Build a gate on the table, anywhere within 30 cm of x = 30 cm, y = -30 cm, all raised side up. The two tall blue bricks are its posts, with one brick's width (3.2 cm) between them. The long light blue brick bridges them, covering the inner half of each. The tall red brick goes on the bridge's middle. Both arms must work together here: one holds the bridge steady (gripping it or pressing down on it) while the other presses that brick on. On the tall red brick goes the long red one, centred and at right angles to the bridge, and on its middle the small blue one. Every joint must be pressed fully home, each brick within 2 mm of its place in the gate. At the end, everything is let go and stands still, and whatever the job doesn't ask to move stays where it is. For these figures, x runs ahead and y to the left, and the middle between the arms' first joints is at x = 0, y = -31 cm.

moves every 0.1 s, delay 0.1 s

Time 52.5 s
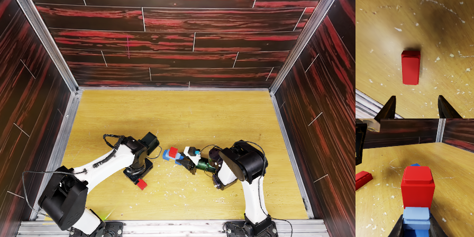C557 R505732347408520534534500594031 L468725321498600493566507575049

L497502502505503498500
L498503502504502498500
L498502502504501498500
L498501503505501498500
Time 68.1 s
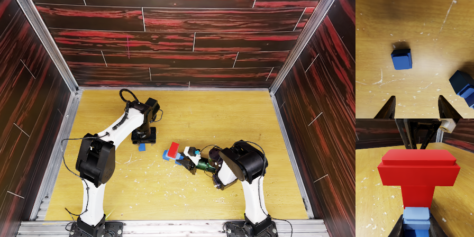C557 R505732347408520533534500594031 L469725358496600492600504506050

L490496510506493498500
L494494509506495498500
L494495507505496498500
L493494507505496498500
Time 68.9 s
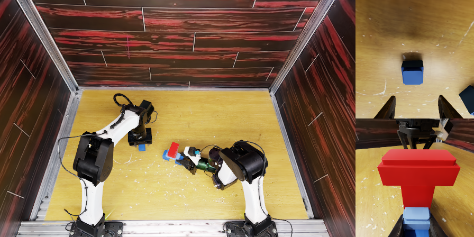C557 R505732347408520533534500594031 L465731360498600494599503512050

L496492505504497499500
L497491504503497499500
L497490504503498499500
L497489503503498499500
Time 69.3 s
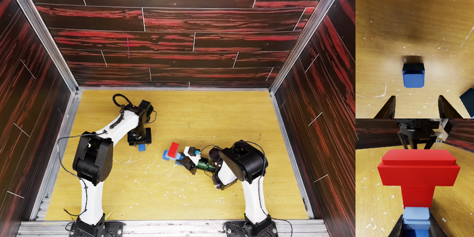C557 R505732347408520533534500594031 L464732361498600495599503512050

L497490503503498499500
L497490503503498499500
L498491503503498499500
L499494501
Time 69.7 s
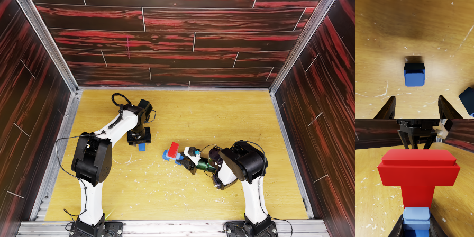C557 R505732347408520533534500594031 L464730361499600496599502513050

hold
hold
hold
hold
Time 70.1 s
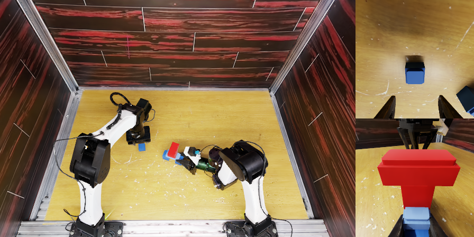C557 R505732347408520533534500594031 L464729361499600498599501515050

hold
L498513503
L497524505
L497532504
L498536504
L499535503
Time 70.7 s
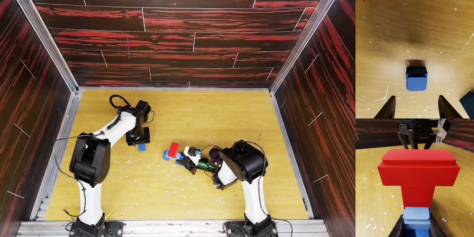C557 R505732347408520533534500594031 L463732362500600499599500515050

L500532503
L500524503
L500517502
L499514501
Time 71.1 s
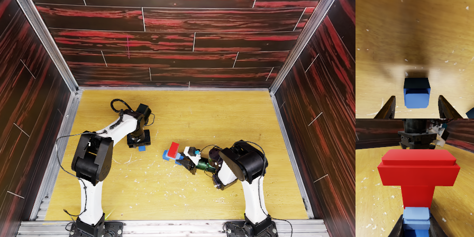C557 R505732347408520533534500594031 L463738363500600500599500515050

L498514499497501502500
L498514498496501502500
L498514497496501502500
L498511498497501501500
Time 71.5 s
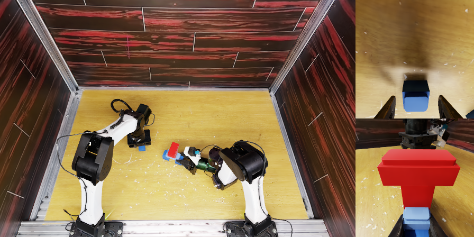C557 R505732347408520533534500594031 L463739363500600499599500515050

L499505500
L499500501500500500460
L500499501500500500460
L500499501500500500469
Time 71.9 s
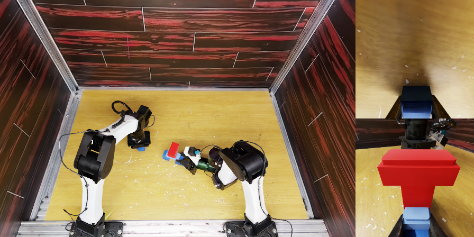C557 R505732347408520533534500594031 L463742362499600497599501515031

L501499501500500500470
L500499501500500500470
L500499501500500500470
L500488501
L500477501
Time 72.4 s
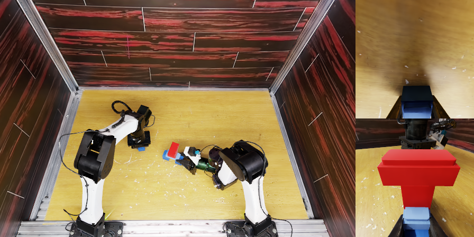C557 R505732347408520533534500594031 L463741362499600497599501515030

L500458500
L499443498
L501429494500505500490
L502419491500509500490
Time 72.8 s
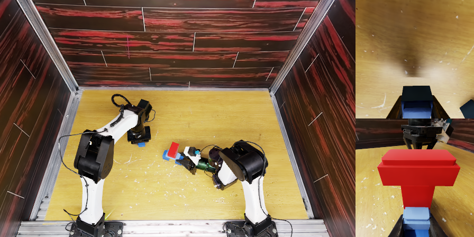C557 R505732347408520533534500594031 L463732365499600497599502515030

L512422484501514500490
L521430477500518500490
L531451469498519501490
L538467468498518501490
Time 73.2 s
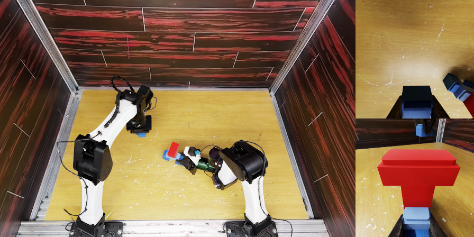C557 R505732347408520533534500594031 L468711366500600501600500503030

L537479470498516501490
L537487474499515500490
L538492478500514500490
L540497480500514500490
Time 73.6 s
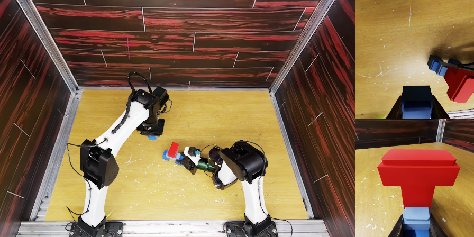C557 R505732347408520533534500594031 L481704358500600501599500485030

L531501484500511500490
L528503486499509500490
L524503488499508500490
L524503490500507500490
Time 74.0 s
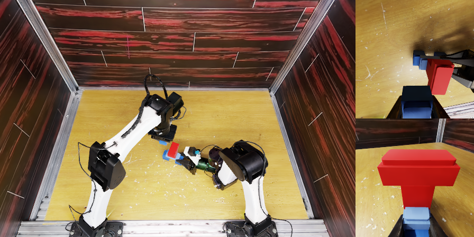C557 R505732347408520533534500594031 L492704353500600501596500472030

L521503490500506500490
L519502490500506500490
L514503493500504500490
L509505495
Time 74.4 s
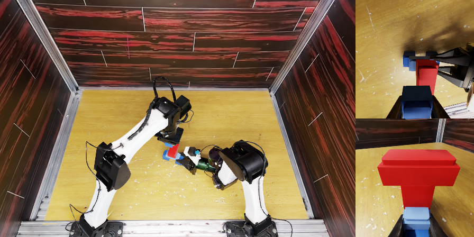C557 R505732347408520533534500594031 L498705351500600501594500467031

L507507495
L507509496499501501490
L507511495
L507512495
